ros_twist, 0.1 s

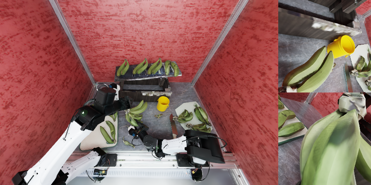R 205 82 144, 83 54 -11, 50 -64 59, 35. L 267 129 323, 66 -47 -58, -12 -83 54, 70. Camera -51 59 797, 63 -1 -77, 0 -100 1

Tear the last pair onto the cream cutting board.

right_twist: {linear: {x: 0.001, y: -0.001, z: -0.003}, angular: {x: 0.02, y: 0.02, z: -0.01}}
right_gripper: {position: 0.024}
left_twist: {linear: {x: 0.070, y: -0.077, z: -0.006}, angular: {x: 0.43, y: 0.07, z: -0.61}}
left_gripper: {position: 0.079}
